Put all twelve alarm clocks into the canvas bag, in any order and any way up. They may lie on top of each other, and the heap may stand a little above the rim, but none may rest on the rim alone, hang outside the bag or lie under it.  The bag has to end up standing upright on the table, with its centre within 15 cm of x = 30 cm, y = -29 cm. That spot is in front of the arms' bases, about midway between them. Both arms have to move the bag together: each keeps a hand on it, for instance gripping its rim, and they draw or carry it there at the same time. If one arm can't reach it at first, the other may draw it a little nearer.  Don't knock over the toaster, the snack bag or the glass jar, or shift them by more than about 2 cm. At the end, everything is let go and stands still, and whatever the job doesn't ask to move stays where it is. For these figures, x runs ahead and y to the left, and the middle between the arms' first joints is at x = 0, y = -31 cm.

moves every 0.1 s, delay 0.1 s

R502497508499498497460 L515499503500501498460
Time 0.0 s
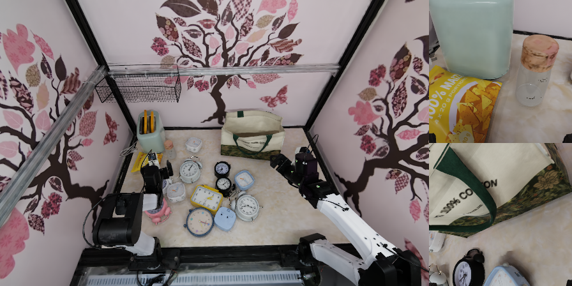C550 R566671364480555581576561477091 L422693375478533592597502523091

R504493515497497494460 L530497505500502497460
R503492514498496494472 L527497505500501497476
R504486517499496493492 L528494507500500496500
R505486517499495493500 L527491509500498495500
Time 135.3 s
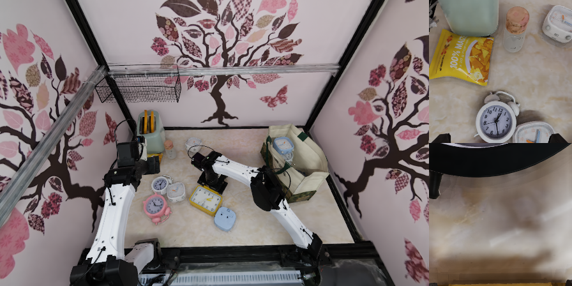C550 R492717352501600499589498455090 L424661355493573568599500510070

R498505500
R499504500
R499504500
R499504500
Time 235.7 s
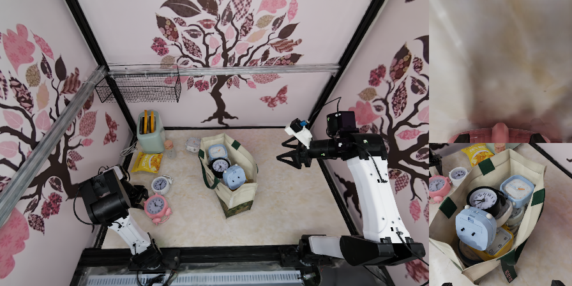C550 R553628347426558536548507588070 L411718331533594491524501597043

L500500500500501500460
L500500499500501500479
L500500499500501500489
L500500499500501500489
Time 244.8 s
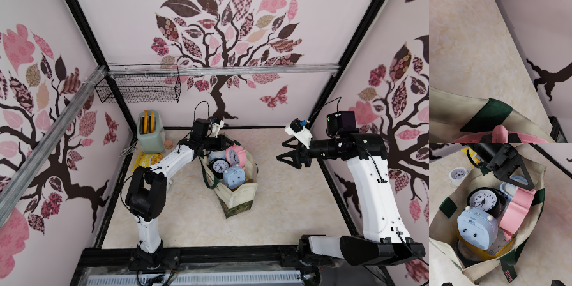C550 R553628347426558536548507588070 L515665385584543533554428456012

L502518497
L502521497
L502523497
L503525497
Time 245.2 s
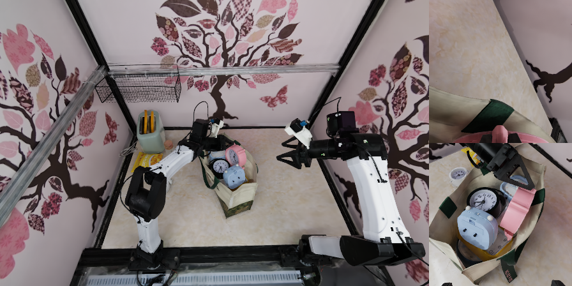C550 R553628347426558536548507588070 L515665385585541534553428456012

L500500500500500500490
hold
hold
hold
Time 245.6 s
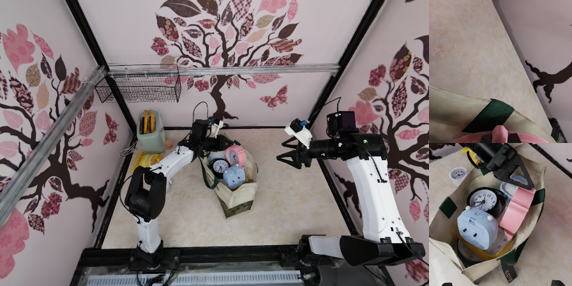C550 R553628347426558536548507588070 L515665385585541534553428455012

hold
hold
hold
L501502499500501500531
L501502499500501500531
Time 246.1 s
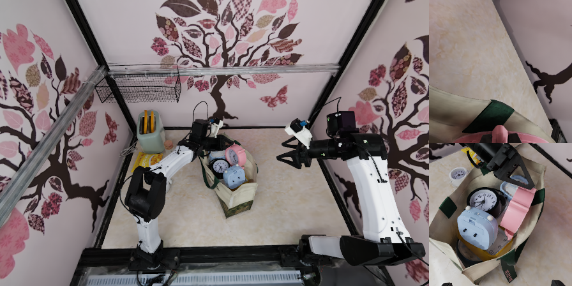C550 R553628347426558536548507588070 L515665386584541535553428456015

L501502498500501500523
L504502496
L505501495
L504501495
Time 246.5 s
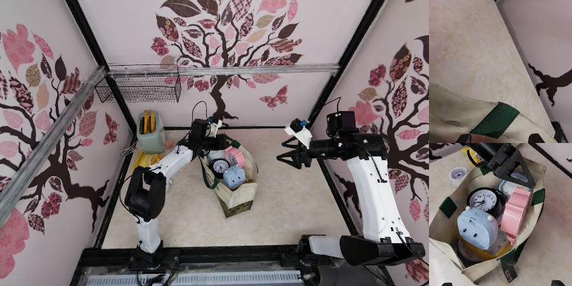C550 R553628347426558536548507588070 L513665386583541536554428456041

L505491494498503500539
L506481493496503501539
L489469503497502506522
L473464511499500512500
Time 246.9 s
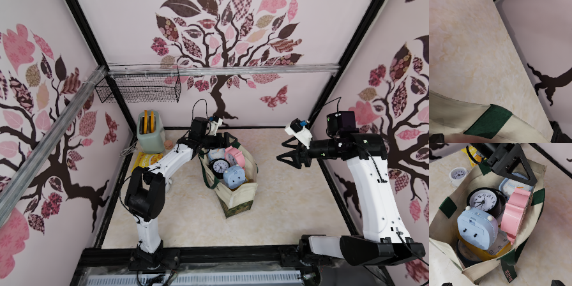C550 R553628347426558536548507588070 L514660387583542536555429456079

L461481515498499516500
L453508518495498519500
L453536518490497522500
L467548512487498519500
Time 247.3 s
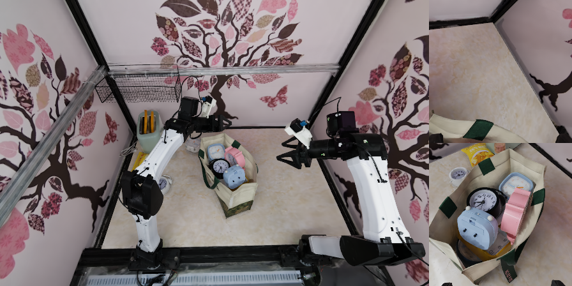C550 R553628347426558536548507588070 L503641393579545542561439450080

L468546511489498519500
L465540511491499518500
L459535517494498519500
L465533514494498516500
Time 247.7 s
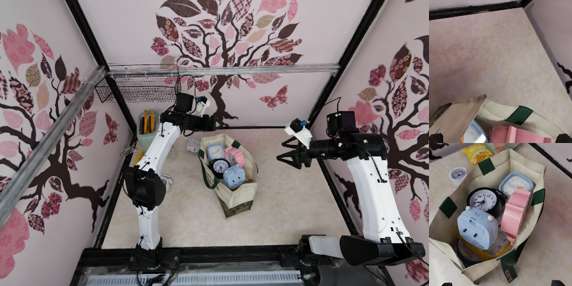C550 R553628347426558536548507588070 L493646397570559542572448453080

L466540512493498516500
L467545512493499517500
L463547516493499518500
L468542514493498515500
